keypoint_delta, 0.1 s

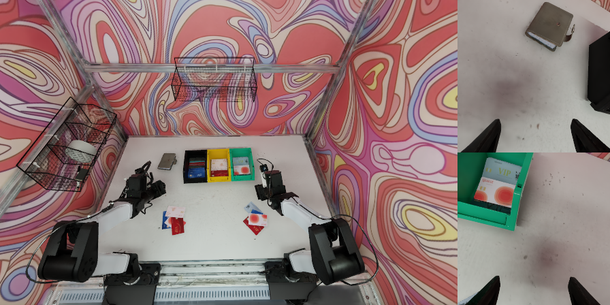R 177 820 471, -4 71 70, 96 -17 23, 73. L -343 838 466, 3 72 69, 91 -30 28, 73. Camera 908, 0 77 63, 100 0 0

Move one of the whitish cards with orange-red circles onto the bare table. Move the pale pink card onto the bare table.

R485486481518538447501532466 L509485496485520489512527456
